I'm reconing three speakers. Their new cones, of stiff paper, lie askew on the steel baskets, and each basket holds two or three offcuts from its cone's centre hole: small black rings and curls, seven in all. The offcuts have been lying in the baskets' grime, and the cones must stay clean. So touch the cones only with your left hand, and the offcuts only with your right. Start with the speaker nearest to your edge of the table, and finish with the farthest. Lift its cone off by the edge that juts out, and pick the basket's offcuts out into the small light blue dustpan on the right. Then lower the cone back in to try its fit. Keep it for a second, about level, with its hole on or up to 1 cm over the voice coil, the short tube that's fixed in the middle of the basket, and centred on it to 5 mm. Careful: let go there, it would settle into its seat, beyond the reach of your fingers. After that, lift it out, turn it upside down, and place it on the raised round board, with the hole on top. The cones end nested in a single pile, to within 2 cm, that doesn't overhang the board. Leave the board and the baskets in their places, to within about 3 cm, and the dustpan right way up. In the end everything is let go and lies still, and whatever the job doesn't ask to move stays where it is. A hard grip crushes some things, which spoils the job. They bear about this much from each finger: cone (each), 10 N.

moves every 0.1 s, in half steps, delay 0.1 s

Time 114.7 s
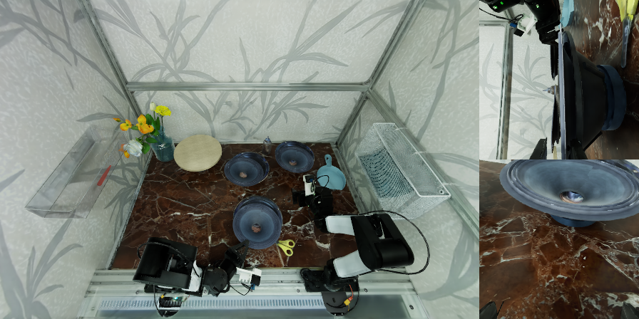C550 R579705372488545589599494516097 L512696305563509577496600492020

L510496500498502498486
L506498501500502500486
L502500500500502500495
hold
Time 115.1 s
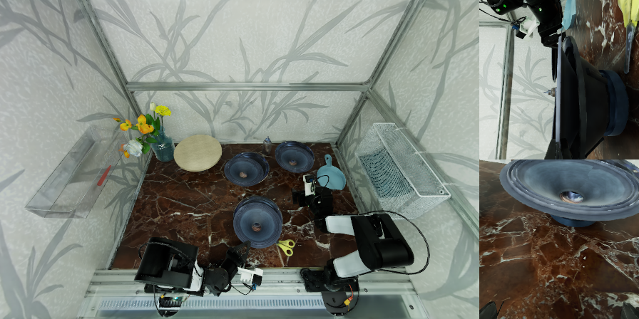C550 R579705372488545589599494516097 L513695305564508576497600492002

hold
hold
hold
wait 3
L500500500500500500526
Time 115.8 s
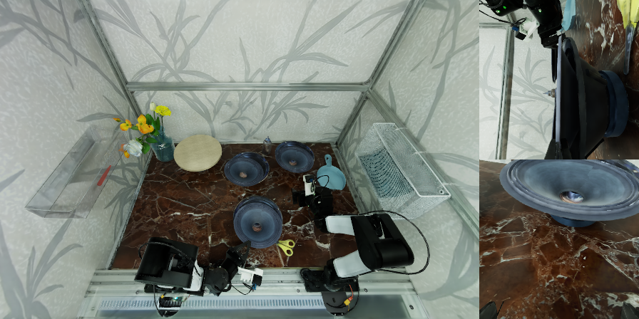C550 R579705372488545589599494516097 L513695305565508576497600492002

L500500500500500500526
L500500500500500500515
hold
hold
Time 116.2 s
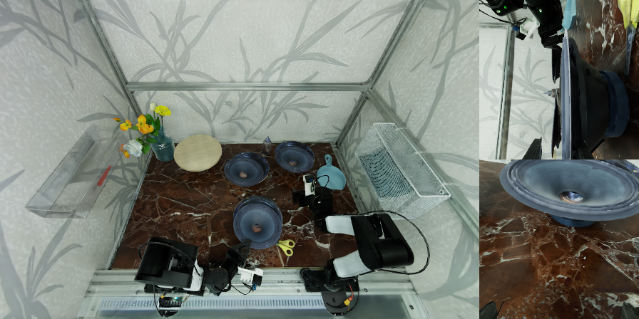C550 R579705372488545589599494516097 L513695305565508576497600492028

hold
L500502500500500500491
L500502500500500500491
L500502500500500500495
L498502500
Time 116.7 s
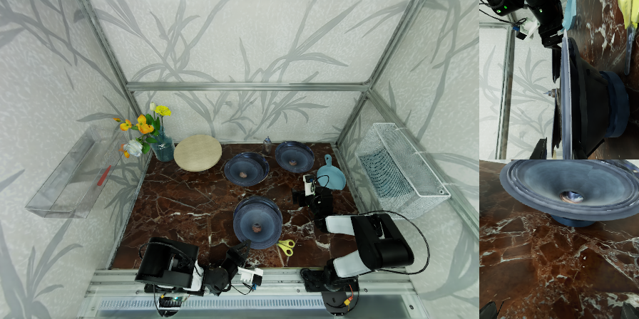C550 R579705372488545589599494516097 L513695305565508576497600492020

L498500500
hold
L500502500500500502486
L500502500500500502486
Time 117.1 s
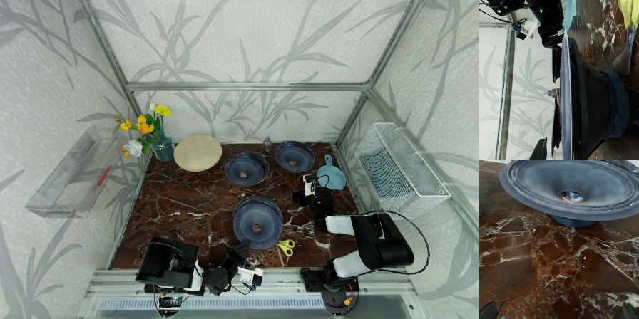C550 R579705372488545589599494516097 L513695305565508576497600492011

L500502500500500502494
hold
hold
hold
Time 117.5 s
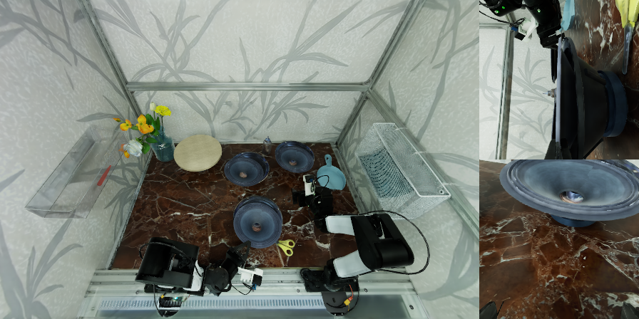C550 R579705372488545589599494516097 L513696305564509576496600492002

hold
hold
hold
hold
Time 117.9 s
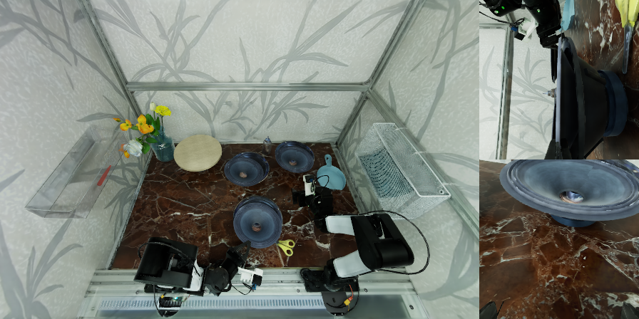C550 R579705372488545589599494516097 L513695305564509576496600492002

hold
L498502502501500506500
L496508501501500513500
R500510490492502498500 L496498499502502517500
R500518480485502495500 L498490498503504521500
R492516461477502493494 L498468508502506519500
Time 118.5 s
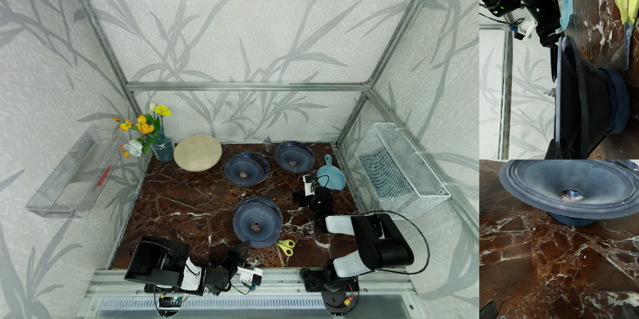C550 R579707371489548587599494516097 L513693305565511576493599492002

R484504451474500490494 L498456518502508517500
R474484443474498486491 L481460547502506517500
R470476440471496485494 L468472569502508519500
R466470439471494483490 L450486587502506519500
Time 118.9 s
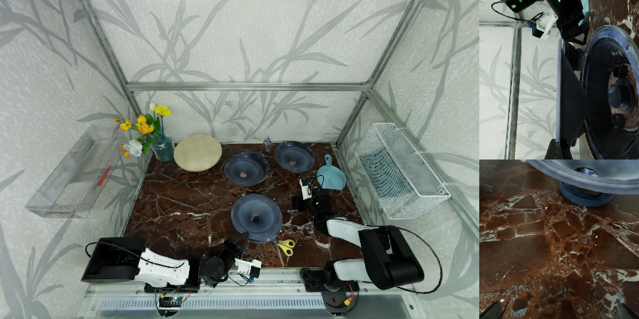C550 R574706363488558581597491521087 L509681314564508577497600492002

R466466439469492481493 L441492589501506515500
R466470431466490478489 L435502580499508514500
R465472427462488477492 L433510569497512514500
R463472420461484475487 L432512557497514512500
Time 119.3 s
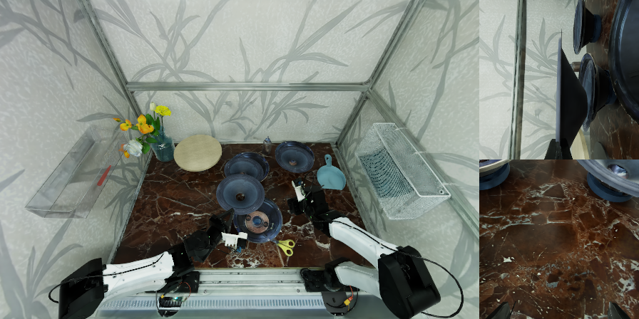C550 R565699355486568572594486532073 L493674333555506583499600494002

R458472415459480474491 L434510549498514510500
R450474403452474475484 L434504539500516508500
R442476393446470478488 L433496534503516505500
R431482386439464478484 L426486529507514504500
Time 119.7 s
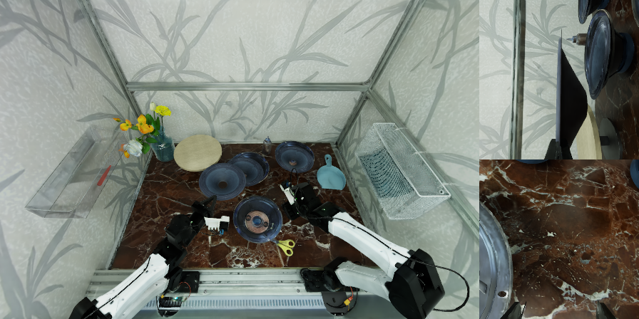C550 R551692342482584552583484553051 L473672346549505587499600494002

R423490378433462479489 L423478526511514505500
R421496388438462482491 L421478521513508505500
R424496399446466486500 L423480522513504505500
R447496433463476492500 L443484516509502504500
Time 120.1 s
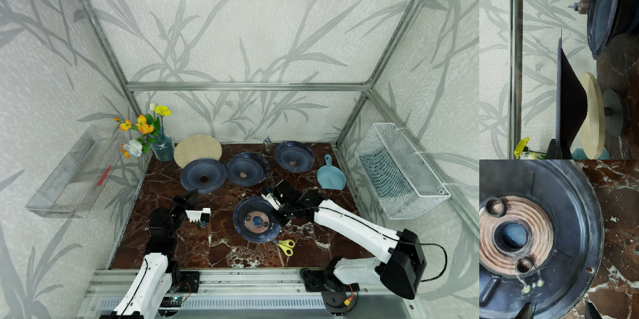C550 R536692328482595524568495573041 L454673351542506591500600494002

R462494459479486495500 L456492513505498503500
R484492478488494497500 L482488506505502503500
R493490486494498499500 L497484503507504504500
R498488489 L503484503507504504500
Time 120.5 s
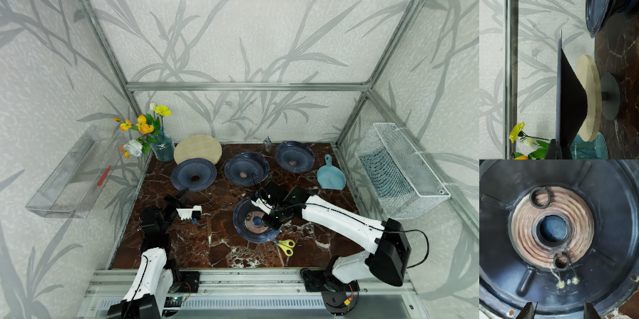C550 R533693325483597518565498576041 L450674352541506591500600493002

R500488492 L505484503507504504500
R498488491 L503486505505504503500
R497488493 L503488505505504503500
R497490493 L503488505505502503500
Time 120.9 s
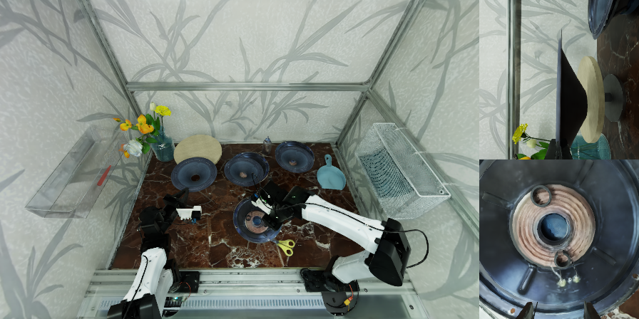C550 R533692325483597518565498576041 L450673352542505591500600495002

R499496496 L502492502
R501500496 L500494500
hold
hold
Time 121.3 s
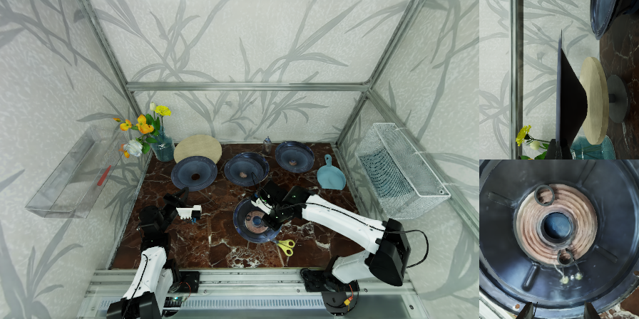C550 R533691324483597516565499576041 L450672353542504591499600496002

hold
hold
hold
hold
L500504500
